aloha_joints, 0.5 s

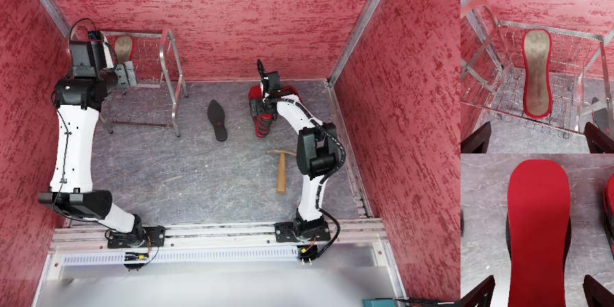R joints 13 116 94 -37 3 6, 498 -202 114, 51 5 -86, 11 -99 0, 94. L joints -5 91 114 -58 -10 -6, 426 303 401, 82 12 -56, 14 -99 0, 94. Camera -148 -24 955, 46 -2 -89, -4 -100 1
[-0.091, 1.583, 1.987, -1.005, -0.175, -0.113, 0.99, 0.223, 2.024, 1.636, -0.653, 0.046, 0.097, 0.99]

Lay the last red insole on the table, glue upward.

[-0.045, 1.856, 2.276, -1.104, -0.131, -0.100, 1.00, 0.228, 1.942, 1.724, -0.796, 0.058, 0.135, 1.00]
